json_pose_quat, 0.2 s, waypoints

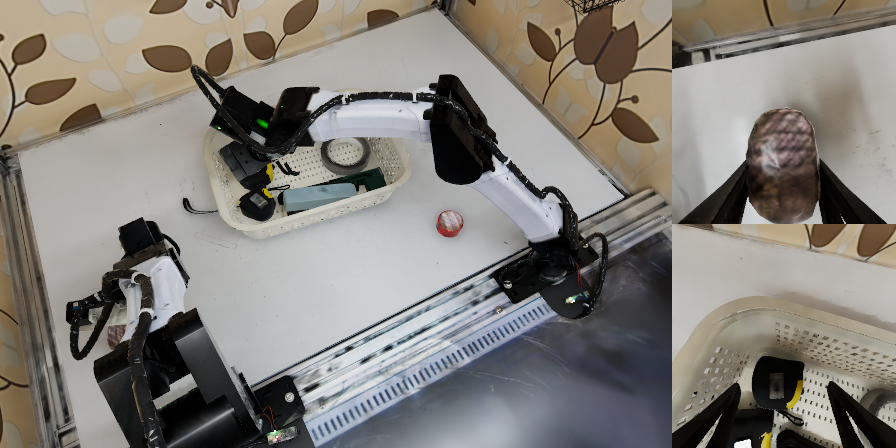R 437 96 87, 62 9 -78, 20 -98 5, 88. L 205 392 43, 13 46 -88, 97 -24 2, 59. Camera -167 217 811, 45 -23 -86, -45 -89 0
{"right": {"position": [0.437, 0.096, 0.087], "rotation": [0.010, -0.937, -0.103, -0.333], "gripper": 0.088}, "left": {"position": [0.205, 0.392, 0.043], "rotation": [0.142, -0.762, -0.600, -0.200], "gripper": 0.059}}

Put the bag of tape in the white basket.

{"right": {"position": [0.395, 0.052, 0.127], "rotation": [-0.003, -0.944, -0.197, -0.265], "gripper": 0.083}, "left": {"position": [0.232, 0.340, 0.088], "rotation": [0.106, -0.812, -0.535, -0.206], "gripper": 0.044}}
